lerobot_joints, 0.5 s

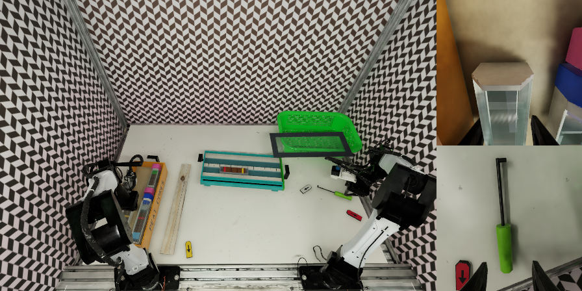R joints -33 110 77 -56 -11 -97, 313 -469 57, 10 14 -98, 89 -45 3, 42. L joints 28 89 54 -53 2 31, 235 422 60, 4 0 -100, -8 -100 0, 44. Camera -129 80 883, 63 -1 -77, -1 -100 1
{"right_j1.pos": -33.4, "right_j2.pos": 109.6, "right_j3.pos": 77.2, "right_j4.pos": -56.3, "right_j5.pos": -10.8, "right_j6.pos": -96.6, "right_grip.pos": 45, "left_j1.pos": 27.6, "left_j2.pos": 88.8, "left_j3.pos": 54.3, "left_j4.pos": -52.5, "left_j5.pos": 2.1, "left_j6.pos": 31.3, "left_grip.pos": 48}

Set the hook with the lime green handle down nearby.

{"right_j1.pos": -33.5, "right_j2.pos": 110.0, "right_j3.pos": 77.0, "right_j4.pos": -57.1, "right_j5.pos": -10.3, "right_j6.pos": -97.1, "right_grip.pos": 45, "left_j1.pos": 27.6, "left_j2.pos": 88.8, "left_j3.pos": 54.3, "left_j4.pos": -52.5, "left_j5.pos": 2.1, "left_j6.pos": 31.3, "left_grip.pos": 48}
